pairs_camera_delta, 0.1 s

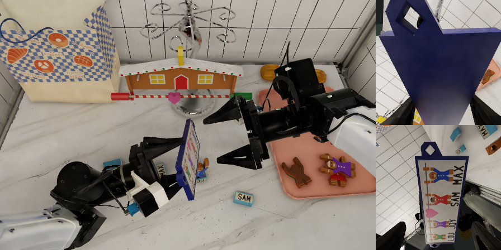R 56 30 541, -94 26 22, 33 88 35, 86. L -8 66 526, 94 -33 0, 31 88 36, 69. Camera 714, 1 -56 -83

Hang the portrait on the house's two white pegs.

R: position x=-2 y=-2 z=-4 rotation rx=+0.5 ry=-1.0 rz=-0.1 grip=+1 | L: position x=-1 y=-2 z=-2 rotation rx=+0.6 ry=+0.0 rz=-0.5 grip=-40
